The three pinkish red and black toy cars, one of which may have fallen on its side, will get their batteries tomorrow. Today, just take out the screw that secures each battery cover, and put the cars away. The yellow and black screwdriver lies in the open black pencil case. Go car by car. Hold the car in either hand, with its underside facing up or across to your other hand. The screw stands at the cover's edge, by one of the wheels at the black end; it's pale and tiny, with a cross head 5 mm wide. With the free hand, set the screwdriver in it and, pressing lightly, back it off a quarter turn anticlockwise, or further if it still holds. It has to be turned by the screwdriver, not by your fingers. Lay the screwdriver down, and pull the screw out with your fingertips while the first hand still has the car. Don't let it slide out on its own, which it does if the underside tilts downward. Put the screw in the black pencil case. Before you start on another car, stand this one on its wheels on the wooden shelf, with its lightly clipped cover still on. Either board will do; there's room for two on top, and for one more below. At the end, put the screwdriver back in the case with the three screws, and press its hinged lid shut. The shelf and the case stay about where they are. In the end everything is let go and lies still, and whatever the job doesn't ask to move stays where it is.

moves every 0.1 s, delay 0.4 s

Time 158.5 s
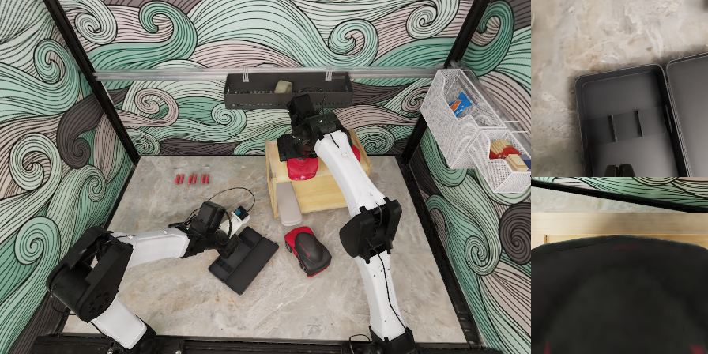C548 R521655408492582557599499516084 L474707359544581540568499427003

R499496504 L500509496497501502498
R499496503 L499509495497501502498
R499496502 L500509495497501502498
R499496502 L500507495497501502498
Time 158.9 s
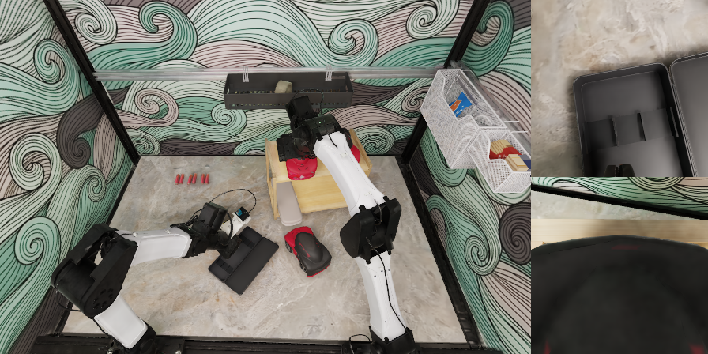C548 R521656409492581558599499516084 L474708359543581540568500427003

R500496501 L500505496
R500497501 L499503498
R500497501 L499501498
R499497501
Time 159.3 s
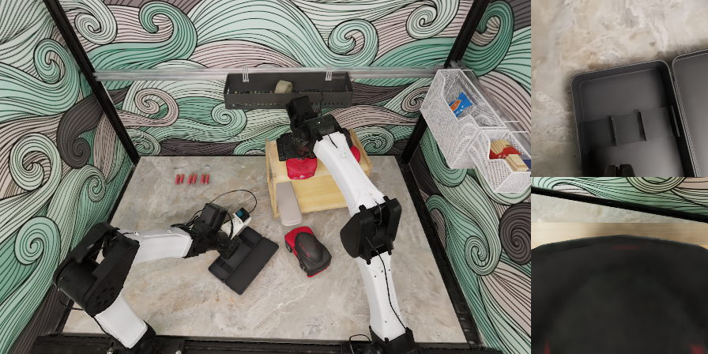C548 R521655409492580559599499516084 L474710359542582539568500426003

R500497500
R500497500
R500497500 L501498502
R500497500 L501498502
